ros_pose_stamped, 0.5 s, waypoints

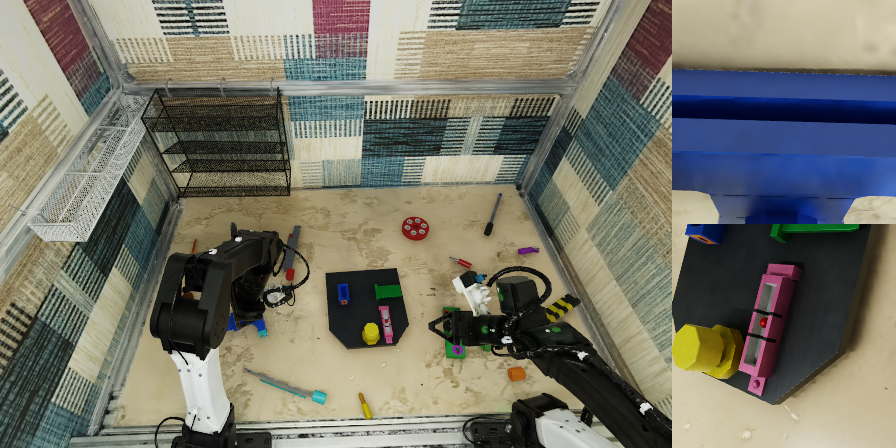R 206 -164 113, 40 66 -64, 27 -75 -61, 53. L 291 304 41, -13 43 -89, -95 -32 -1, 58. Camera -147 70 872, 65 -2 -76, -4 -100 -1
right_pose: {position: {x: 0.2057, y: -0.1644, z: 0.1126}, orientation: {x: -0.903, y: -0.056, z: -0.242, w: 0.351}}
right_gripper: {position: 0.0532}
left_pose: {position: {x: 0.2911, y: 0.3038, z: 0.0413}, orientation: {x: -0.791, y: 0.566, z: 0.184, w: 0.141}}
left_gripper: {position: 0.0583}

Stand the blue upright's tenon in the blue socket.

right_pose: {position: {x: 0.2055, y: -0.1644, z: 0.1125}, orientation: {x: -0.903, y: -0.056, z: -0.242, w: 0.351}}
right_gripper: {position: 0.0542}
left_pose: {position: {x: 0.2925, y: 0.3043, z: 0.0329}, orientation: {x: -0.785, y: 0.572, z: 0.191, w: 0.140}}
left_gripper: {position: 0.0582}
